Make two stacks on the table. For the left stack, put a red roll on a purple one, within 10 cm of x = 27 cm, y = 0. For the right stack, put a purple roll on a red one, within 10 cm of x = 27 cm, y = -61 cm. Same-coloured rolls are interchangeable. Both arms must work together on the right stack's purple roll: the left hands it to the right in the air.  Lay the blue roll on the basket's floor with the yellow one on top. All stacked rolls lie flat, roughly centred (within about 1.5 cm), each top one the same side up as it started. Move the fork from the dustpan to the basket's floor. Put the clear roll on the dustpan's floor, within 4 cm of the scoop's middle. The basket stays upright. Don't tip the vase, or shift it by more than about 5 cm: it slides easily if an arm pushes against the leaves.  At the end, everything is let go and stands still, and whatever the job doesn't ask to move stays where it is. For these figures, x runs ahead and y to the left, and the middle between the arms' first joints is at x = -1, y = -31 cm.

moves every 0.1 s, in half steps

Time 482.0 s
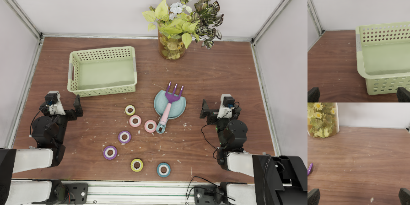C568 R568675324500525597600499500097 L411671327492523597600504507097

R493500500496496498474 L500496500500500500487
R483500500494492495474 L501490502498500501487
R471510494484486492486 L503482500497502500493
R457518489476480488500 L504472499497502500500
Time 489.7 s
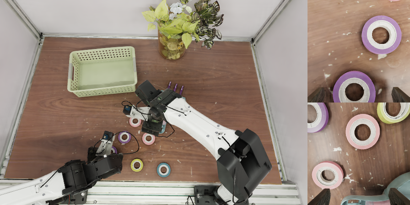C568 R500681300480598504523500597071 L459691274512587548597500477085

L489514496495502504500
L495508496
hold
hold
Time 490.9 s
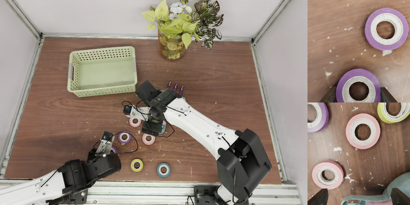C568 R500681300481598504523500597077 L458692274511588547597501476054

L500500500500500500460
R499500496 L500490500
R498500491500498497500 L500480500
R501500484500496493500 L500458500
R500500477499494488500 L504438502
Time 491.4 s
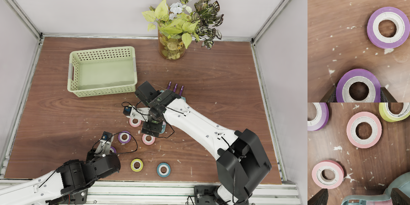C568 R500682299482598504522500597077 L457690274511588546597501476054

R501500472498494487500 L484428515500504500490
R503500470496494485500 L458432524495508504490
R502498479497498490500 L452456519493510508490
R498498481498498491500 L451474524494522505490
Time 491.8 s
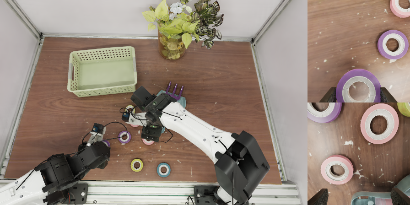C568 R501682294488599502519500598077 L452681279511588546597500477054

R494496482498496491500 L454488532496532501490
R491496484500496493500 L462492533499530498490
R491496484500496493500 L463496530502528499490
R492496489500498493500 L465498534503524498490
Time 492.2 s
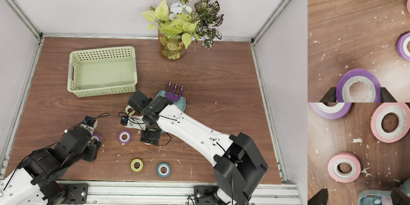C568 R501683291492600501517500599077 L442681285513589543596500472054

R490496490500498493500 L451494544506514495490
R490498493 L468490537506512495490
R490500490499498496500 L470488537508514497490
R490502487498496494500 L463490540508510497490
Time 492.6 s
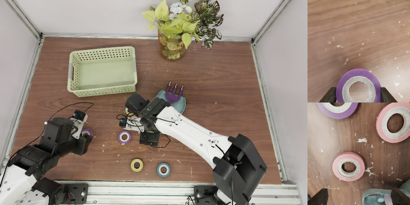C568 R500682290494600501515500599077 L432681290512589543596500473054

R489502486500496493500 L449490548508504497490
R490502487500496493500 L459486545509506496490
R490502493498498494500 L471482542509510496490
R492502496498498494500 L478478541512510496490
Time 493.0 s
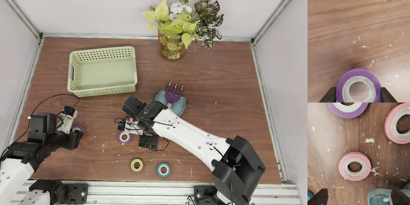C568 R500682287496600501513499599077 L422683294510590542597500477054

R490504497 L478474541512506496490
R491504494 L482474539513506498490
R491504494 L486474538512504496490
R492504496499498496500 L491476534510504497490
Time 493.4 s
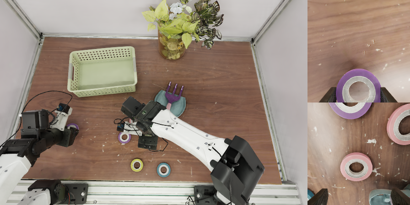C568 R499682287497600501513499599077 L417684296510590542598500478054

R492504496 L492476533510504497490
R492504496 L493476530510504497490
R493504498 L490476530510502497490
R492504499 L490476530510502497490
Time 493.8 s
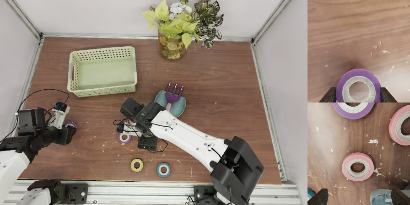C568 R499682286498600501512499599077 L415684298509590542598500479054

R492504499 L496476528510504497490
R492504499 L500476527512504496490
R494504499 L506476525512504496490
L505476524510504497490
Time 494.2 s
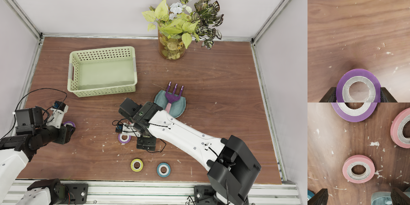C568 R498683286499600501512500599077 L414684299509590543598500479054

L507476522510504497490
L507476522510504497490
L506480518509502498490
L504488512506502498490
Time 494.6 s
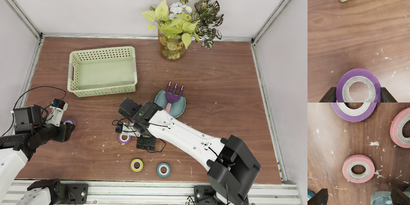C568 R498683286499600501512500599077 L414681301510589545598500478054

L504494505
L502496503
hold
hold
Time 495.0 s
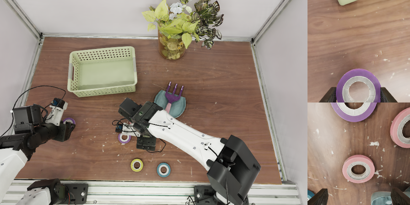C568 R498683286499600501512500599077 L414681301511588546598499478054

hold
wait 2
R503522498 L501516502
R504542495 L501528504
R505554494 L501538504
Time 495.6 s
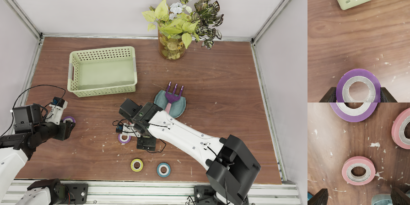C568 R499685286499600500512500599077 L414681303511587548598500478054

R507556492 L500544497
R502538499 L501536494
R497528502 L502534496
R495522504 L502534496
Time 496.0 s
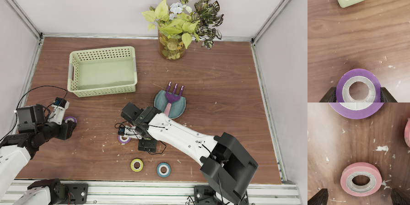C568 R499690285500600500512500599077 L414684304511587548598500478054

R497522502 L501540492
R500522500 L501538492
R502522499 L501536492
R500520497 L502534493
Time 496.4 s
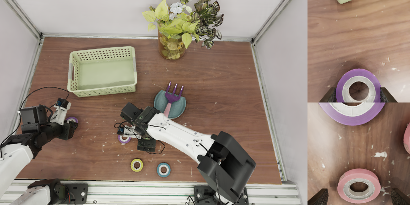C568 R498692286499600501512499599077 L414688305511587548597500478054

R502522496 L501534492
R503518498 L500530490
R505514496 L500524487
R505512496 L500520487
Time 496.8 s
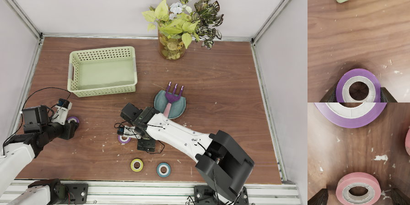C568 R498693286499600501512499599077 L414689305511587549597500477054

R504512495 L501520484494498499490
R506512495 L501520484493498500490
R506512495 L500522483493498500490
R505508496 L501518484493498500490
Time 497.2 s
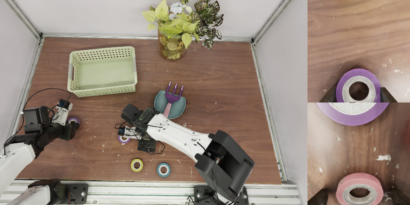C568 R498694286499600500512500599077 L415691304511587548597500477054

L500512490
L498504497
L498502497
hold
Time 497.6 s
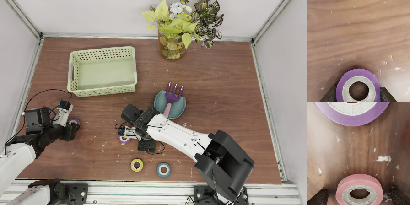C568 R498694286499600501512499599077 L415692304511588547598500478054

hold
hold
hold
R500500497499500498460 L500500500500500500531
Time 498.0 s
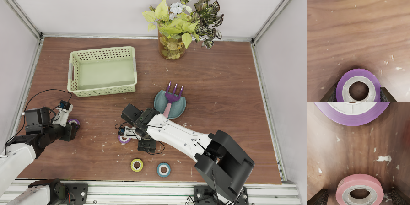C568 R498694286499600501512499599068 L414692304511588546598500478055

R500500497499500498460 L500500500500500500531
R502500499499500498460 L500500500500500500527
R502500499499500498460
R502500499499500498460
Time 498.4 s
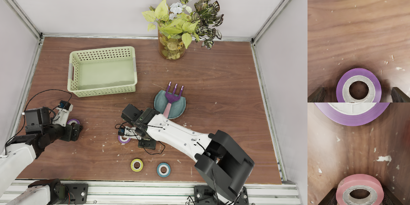C568 R498694286499600501512499599053 L414692304511588546598500478084

R502500499499500498460
R502494499 L500492500
R502488499 L500484500
R502476499 L500468500
R498466501 L500450503
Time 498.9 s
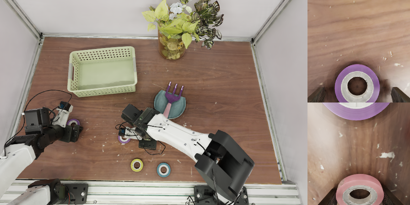C568 R499694285501600499512501599053 L415691302511589545598499478084

R494454505 L505428506
R494446505 L510416503500500500500
R495436504 L532436479494488502500
R498430504 L551460455491476504500
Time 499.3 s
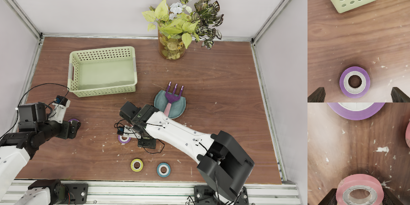C568 R499689285502600498512502599053 L418680303510588547598501478084

R498436504 L543484451488476504500
R505430504504502505490 L539494458492474503500
R514422502 L540500467497474502500
R517420502504502505490 L550498473501480502500
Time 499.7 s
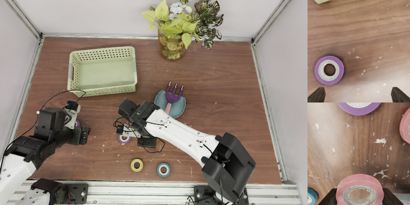C568 R500683285504600497512503599053 L430678296507589545598501482084

R527428512505502506490 L557498473504484499500
R540442520506502508490 L554498475504482499500
R550452527507502510490 L556498475504484499500
R555464527509502508490 L562498473504488499500
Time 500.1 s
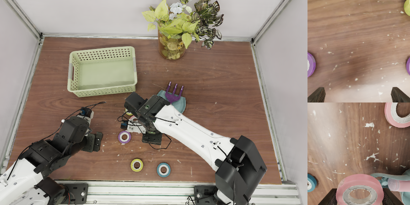C568 R505677287502600498515502599053 L442679291508589546598500482084

R558476521509500508490 L561498475504488499500
R558486521508500507490 L565492477506490498500
R541488522509500508490 L546484491506490498500
R538486524510500510490 L547480493508490497500
